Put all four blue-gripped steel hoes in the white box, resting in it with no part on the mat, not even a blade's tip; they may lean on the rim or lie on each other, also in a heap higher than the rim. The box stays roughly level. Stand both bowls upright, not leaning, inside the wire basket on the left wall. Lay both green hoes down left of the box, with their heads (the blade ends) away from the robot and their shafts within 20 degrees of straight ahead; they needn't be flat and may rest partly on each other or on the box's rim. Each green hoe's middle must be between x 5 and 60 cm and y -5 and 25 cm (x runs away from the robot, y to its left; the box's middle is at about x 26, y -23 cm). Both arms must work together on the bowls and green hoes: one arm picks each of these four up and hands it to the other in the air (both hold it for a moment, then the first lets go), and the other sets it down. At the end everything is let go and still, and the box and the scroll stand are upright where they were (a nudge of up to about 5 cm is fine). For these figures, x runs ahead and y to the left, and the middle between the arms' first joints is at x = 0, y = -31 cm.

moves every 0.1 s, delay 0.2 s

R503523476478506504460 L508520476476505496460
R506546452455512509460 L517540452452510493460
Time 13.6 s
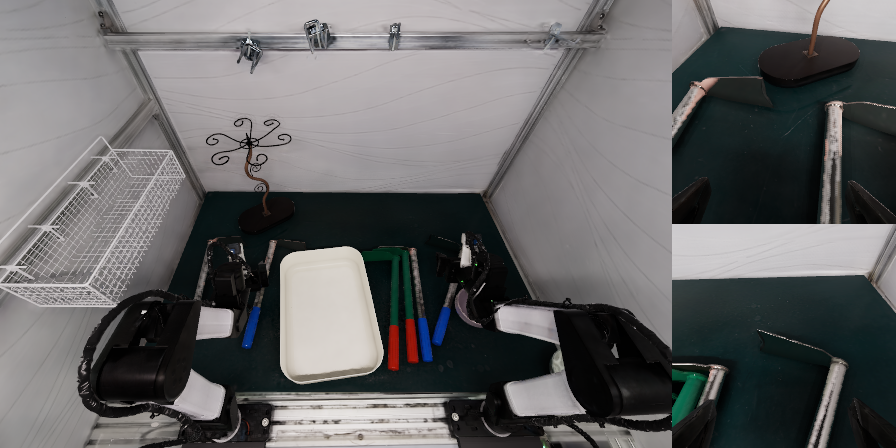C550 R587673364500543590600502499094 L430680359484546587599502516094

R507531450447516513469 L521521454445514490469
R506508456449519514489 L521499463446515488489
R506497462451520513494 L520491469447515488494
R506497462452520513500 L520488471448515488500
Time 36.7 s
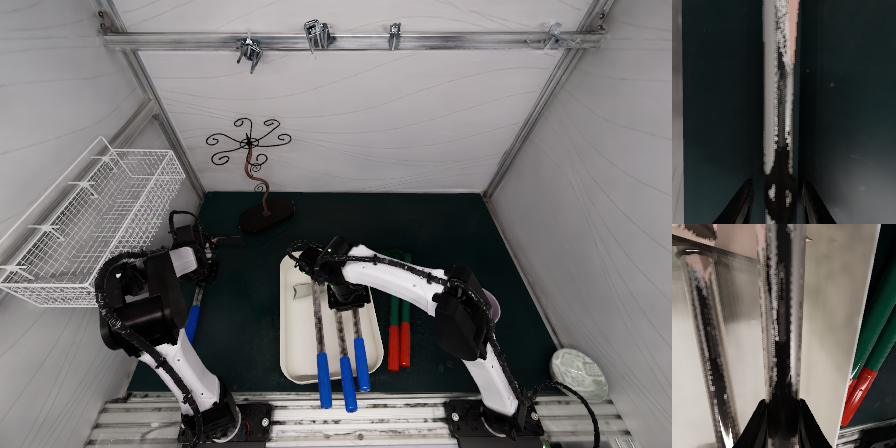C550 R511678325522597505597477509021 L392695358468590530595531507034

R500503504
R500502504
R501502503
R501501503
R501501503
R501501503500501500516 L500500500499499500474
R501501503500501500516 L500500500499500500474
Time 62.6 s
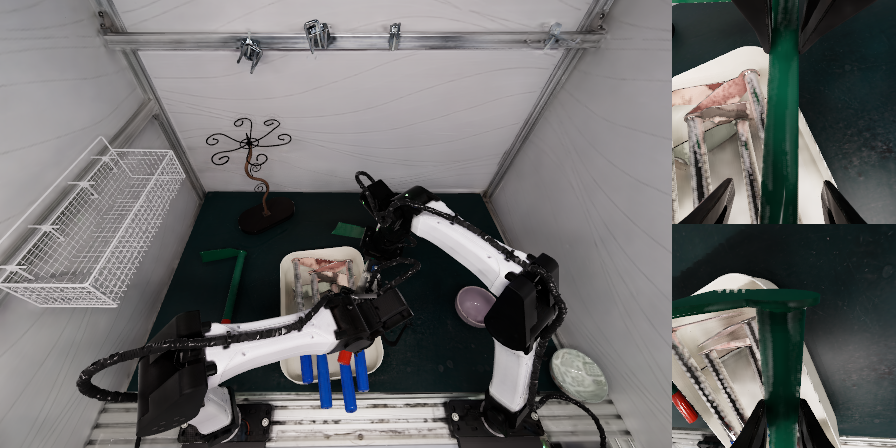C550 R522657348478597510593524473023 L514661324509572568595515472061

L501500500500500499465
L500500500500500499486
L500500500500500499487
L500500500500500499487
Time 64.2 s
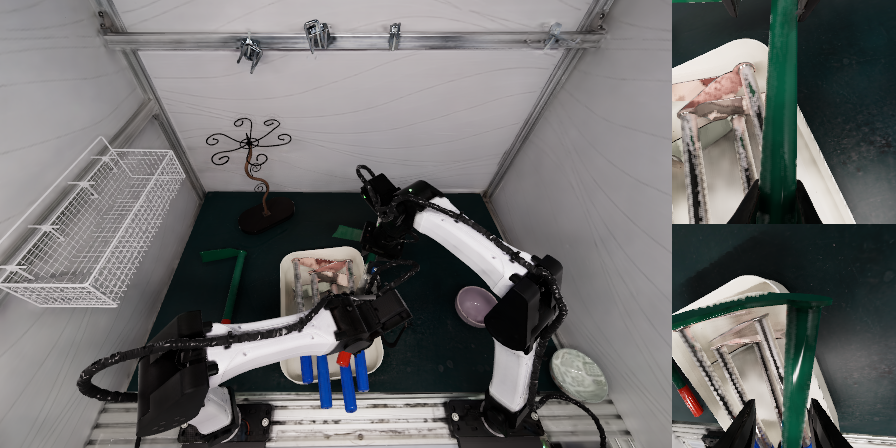C550 R521651349475596512593527476038 L514662324510574567594514470022

R596507472499502486500 L475493511501501497490
R590514463499499484500 L450493516501499496490
R585517461500498483500 L434492518500498495490
R583519462500498483500 L430490520500498494490
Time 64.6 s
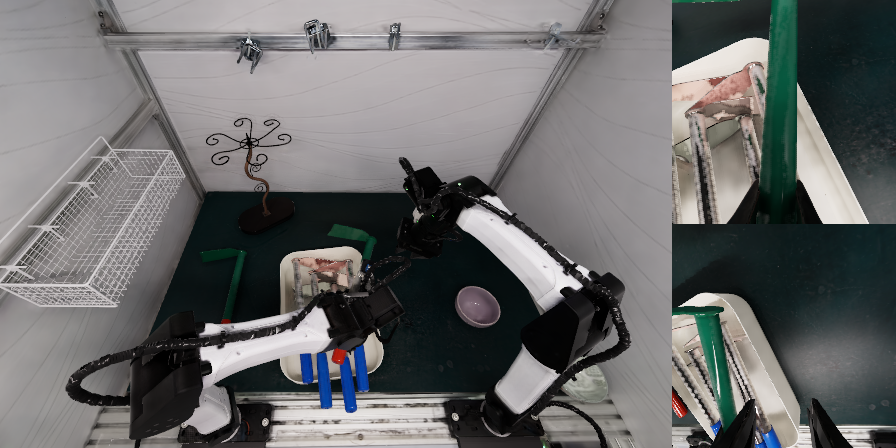C550 R542647347480597514593524472038 L511663325509574567595514471022

R584520464501498483500 L432491521500499493490
R582522463502497483500 L437492522501501492490
R579523461502496483500 L440492523502502492490
R576525459502494483500 L441488530506502491490
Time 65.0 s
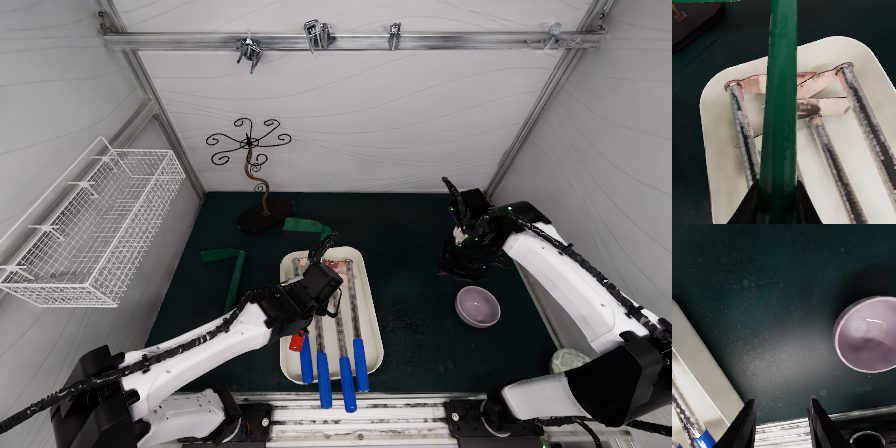C550 R571651333495599515595510470038 L480661333504575566598510484022

R575526459501493483500 L442483537511502490490
R574528460501492483500 L443496539514501491490
R573529461501491483500 L445509538515500494490
R572530459501492484500 L463534524510503496490
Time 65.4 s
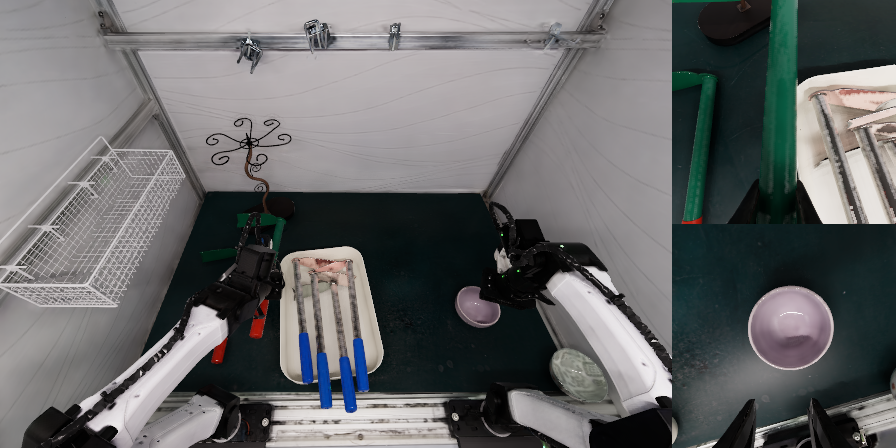C550 R595658320508598518595498469038 L451661340498574567600504499022

R571530458501494484500 L478551515505505497490
R564529456499498486500 L495546509503508496490
R556530456498500489500 L505533508503509496490
R539526465497500493500 L510505516509509496490
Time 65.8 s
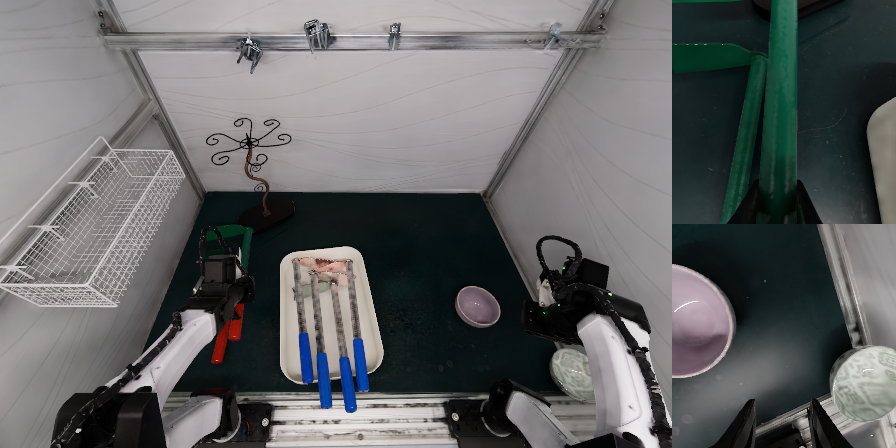C550 R619666305523595520592485463038 L432679341491577563599504510022

R525522473497500497500 L511489521512508497490
R511514489498496499500 L511484521512507497490
R503511496499496500500 L511486518510507497490
R498511499499496501500 L511488515509506497490
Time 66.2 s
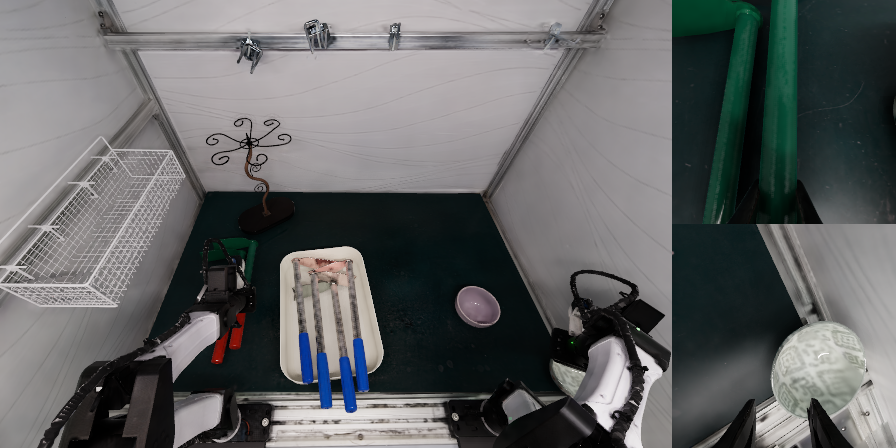C550 R633672292532594515587477457038 L432687340494579561600502507022

R496512498499498502500 L511489514508506497490
R495512498499499503500 L509490512507505497490
R495512497499499503500 L507493510506504497490
R496509498 L504495506504503498490
